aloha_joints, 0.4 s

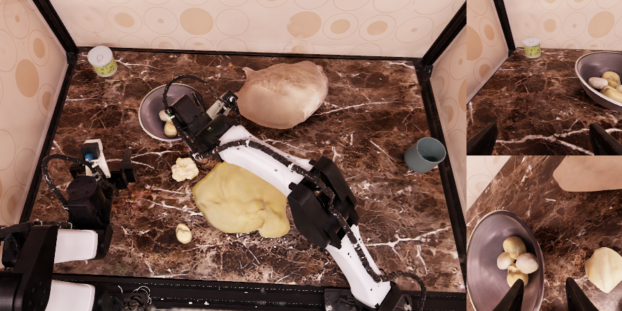R joints 53 135 114 -36 24 78, 443 81 92, 63 10 -77, -45 -76 -47, 46. L joints -3 90 11 63 -7 1, 357 317 100, 96 10 -27, 9 -99 -4, 95. Camera -2 8 866, 42 -1 -91, -1 -100 0
[-0.047, 1.570, 0.189, 1.103, -0.118, 0.017, 1.00, 0.919, 2.358, 1.994, -0.623, 0.417, 1.368, 0.48]

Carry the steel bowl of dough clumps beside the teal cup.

[-0.047, 1.570, 0.189, 1.103, -0.118, 0.017, 1.00, 0.910, 2.414, 2.049, -0.613, 0.415, 1.358, 0.47]
